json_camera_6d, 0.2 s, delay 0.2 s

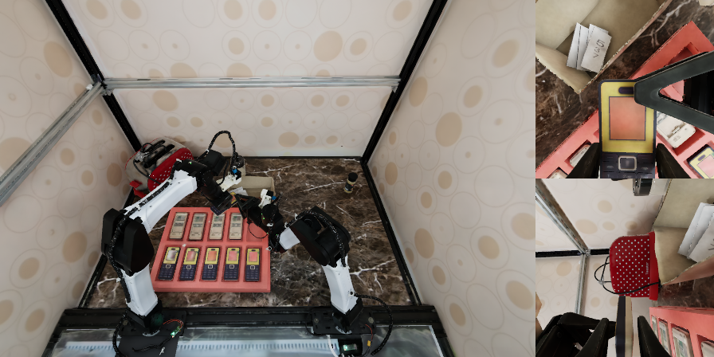R -113 80 910, -72 -53 45, -2 67 75, 28. L -165 88 879, 20 45 87, 71 54 -45, 48. Camera 885, 0 -64 -77
{"right": {"position": [-0.113, 0.080, 0.910], "rotation": [0.696, -0.526, 0.489, -0.021, 0.666, 0.746], "gripper": 0.028}, "left": {"position": [-0.165, 0.088, 0.879], "rotation": [0.671, -0.710, 0.213, 0.714, 0.540, -0.446], "gripper": 0.048}}

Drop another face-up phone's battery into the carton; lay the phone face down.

{"right": {"position": [-0.113, 0.080, 0.911], "rotation": [0.694, -0.523, 0.494, -0.023, 0.670, 0.742], "gripper": 0.000}, "left": {"position": [-0.165, 0.087, 0.879], "rotation": [0.671, -0.710, 0.213, 0.713, 0.540, -0.446], "gripper": 0.040}}
